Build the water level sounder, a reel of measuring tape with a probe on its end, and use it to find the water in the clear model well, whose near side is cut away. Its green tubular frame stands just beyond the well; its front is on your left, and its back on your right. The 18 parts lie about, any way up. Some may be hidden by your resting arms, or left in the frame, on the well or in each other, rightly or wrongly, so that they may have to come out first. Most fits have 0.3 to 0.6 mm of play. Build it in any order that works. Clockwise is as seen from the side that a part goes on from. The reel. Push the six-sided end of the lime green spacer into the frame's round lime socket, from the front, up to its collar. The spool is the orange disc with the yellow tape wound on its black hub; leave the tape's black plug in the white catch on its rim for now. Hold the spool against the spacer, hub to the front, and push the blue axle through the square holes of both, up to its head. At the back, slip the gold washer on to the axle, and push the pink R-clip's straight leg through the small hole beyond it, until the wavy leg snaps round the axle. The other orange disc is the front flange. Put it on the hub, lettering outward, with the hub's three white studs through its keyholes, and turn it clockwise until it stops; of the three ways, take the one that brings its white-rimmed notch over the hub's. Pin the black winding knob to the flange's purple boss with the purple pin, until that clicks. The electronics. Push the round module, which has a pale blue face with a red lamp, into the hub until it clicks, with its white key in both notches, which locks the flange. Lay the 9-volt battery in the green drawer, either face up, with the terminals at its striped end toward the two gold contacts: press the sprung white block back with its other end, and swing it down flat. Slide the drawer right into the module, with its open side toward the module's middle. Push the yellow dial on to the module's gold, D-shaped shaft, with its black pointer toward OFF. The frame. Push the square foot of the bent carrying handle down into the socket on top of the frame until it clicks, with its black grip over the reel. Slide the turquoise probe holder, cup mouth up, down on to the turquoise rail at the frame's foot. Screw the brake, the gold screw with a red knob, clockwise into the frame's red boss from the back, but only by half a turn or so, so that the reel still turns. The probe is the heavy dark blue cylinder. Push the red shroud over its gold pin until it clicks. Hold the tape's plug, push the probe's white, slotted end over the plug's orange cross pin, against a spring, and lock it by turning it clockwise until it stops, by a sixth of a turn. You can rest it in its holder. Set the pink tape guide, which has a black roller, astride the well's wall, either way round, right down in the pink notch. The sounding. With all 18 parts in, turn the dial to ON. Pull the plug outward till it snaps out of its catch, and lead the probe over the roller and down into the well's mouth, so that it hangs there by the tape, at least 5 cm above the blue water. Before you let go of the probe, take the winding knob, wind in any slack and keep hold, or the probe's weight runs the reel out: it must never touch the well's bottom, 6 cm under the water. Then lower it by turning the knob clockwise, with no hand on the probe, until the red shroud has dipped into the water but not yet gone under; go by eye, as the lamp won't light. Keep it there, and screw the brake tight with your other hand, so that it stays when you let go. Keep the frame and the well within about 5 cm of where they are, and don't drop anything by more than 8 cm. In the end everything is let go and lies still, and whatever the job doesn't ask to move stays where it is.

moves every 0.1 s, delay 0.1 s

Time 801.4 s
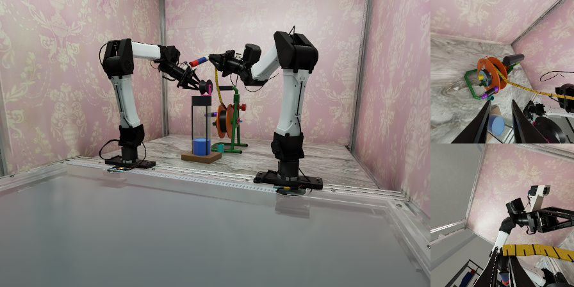C511 R493461530416465542486588546015 L482492561584550520550439438033

L505531511494512495500
L504537513493512494500
L504533510493510495500
L504534507493510494500
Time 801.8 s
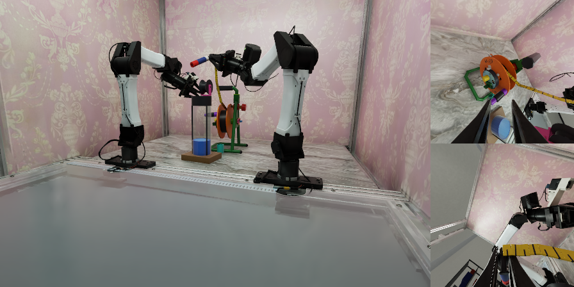C511 R493461530416465542486588546015 L482503568586550512546435440033

L503532507493510493500
L502538510492510492500
L501534506492509493500
L502534504492509493500
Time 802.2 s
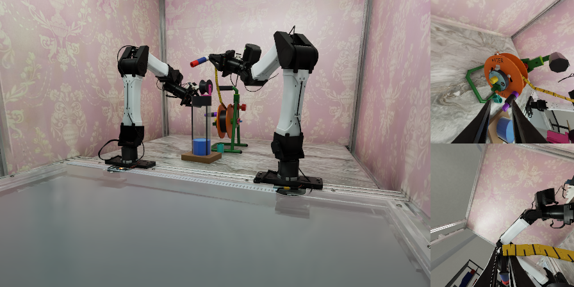C511 R493461530416465542486588546015 L483514574588548504541430442033

L502533502493509492500
L502537505492508491500
L501532503492507492500
L505526498492508489500
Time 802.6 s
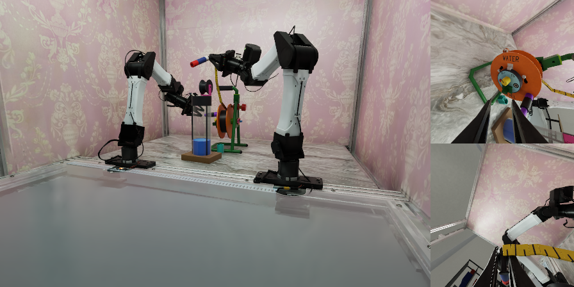C511 R493461530416465542486588546015 L483525579589545498537425444033

L509519493493509488500
L511516492494509487500
L511514490493508488500
L509510489494507489500
